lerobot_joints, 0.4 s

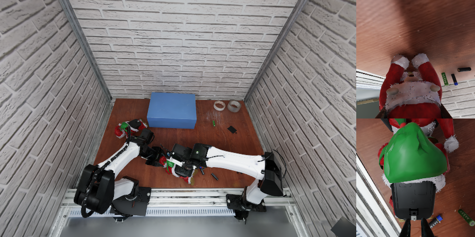R joints 73 99 82 -60 5 0, 125 39 132, 15 16 -98, 94 -31 9, 14. L joints -14 68 36 -49 39 -91, 162 154 89, -3 -64 -77, 96 -23 15, 47. Camera -135 83 886, 61 1 -79, 7 -100 4
{"right_j1.pos": 72.9, "right_j2.pos": 99.1, "right_j3.pos": 81.8, "right_j4.pos": -60.4, "right_j5.pos": 5.4, "right_j6.pos": -0.3, "right_grip.pos": 15, "left_j1.pos": -13.6, "left_j2.pos": 67.8, "left_j3.pos": 36.3, "left_j4.pos": -49.1, "left_j5.pos": 38.8, "left_j6.pos": -90.8, "left_grip.pos": 50}

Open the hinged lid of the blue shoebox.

{"right_j1.pos": 71.2, "right_j2.pos": 97.2, "right_j3.pos": 87.4, "right_j4.pos": -65.9, "right_j5.pos": 5.4, "right_j6.pos": -1.6, "right_grip.pos": 15, "left_j1.pos": -11.2, "left_j2.pos": 60.1, "left_j3.pos": 38.3, "left_j4.pos": -53.9, "left_j5.pos": 37.5, "left_j6.pos": -99.7, "left_grip.pos": 38}
